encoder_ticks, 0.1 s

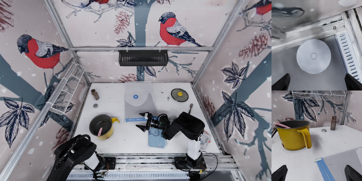R joints 40 114 29 84 -33 -2, 263 37 114, 28 96 -2, 96 -28 -1, 90. L joints 152 81 54 -59 28 78, -174 484 105, 16 44 -88, 95 -30 3, 91. Camera -98 64 897, 64 0 -77, -1 -100 0
2501,3346,2373,3003,1671,2031,90,3777,2969,2665,1375,2369,2934,91

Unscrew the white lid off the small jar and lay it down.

2501,3346,2373,3003,1671,2031,91,3768,3029,2703,1394,2389,2973,91
